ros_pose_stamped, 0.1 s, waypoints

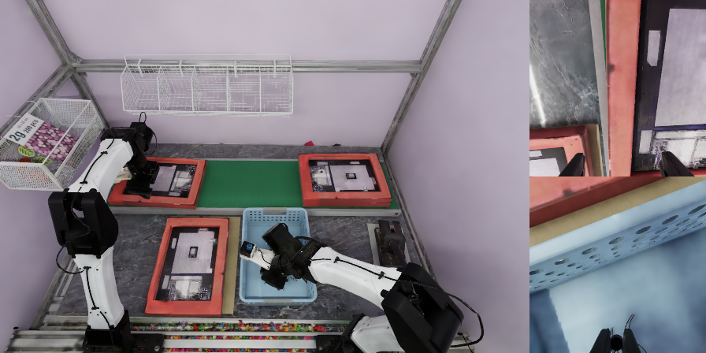R 192 -66 56, 17 45 -88, 94 -35 0, 7. L 437 317 129, 8 9 -99, 100 -5 7, 56. Camera -108 -61 873, 63 0 -78, 0 -100 1
right_pose: {position: {x: 0.1921, y: -0.0657, z: 0.0565}, orientation: {x: -0.797, y: -0.552, z: -0.202, w: 0.141}}
right_gripper: {position: 0.0074}
left_pose: {position: {x: 0.4374, y: 0.3171, z: 0.1287}, orientation: {x: -0.721, y: -0.690, z: -0.060, w: 0.006}}
left_gripper: {position: 0.0564}

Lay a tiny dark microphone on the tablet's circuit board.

right_pose: {position: {x: 0.1930, y: -0.0621, z: 0.0612}, orientation: {x: -0.791, y: -0.553, z: -0.215, w: 0.148}}
right_gripper: {position: 0.0035}
left_pose: {position: {x: 0.4368, y: 0.3169, z: 0.1288}, orientation: {x: -0.721, y: -0.690, z: -0.059, w: 0.006}}
left_gripper: {position: 0.0574}
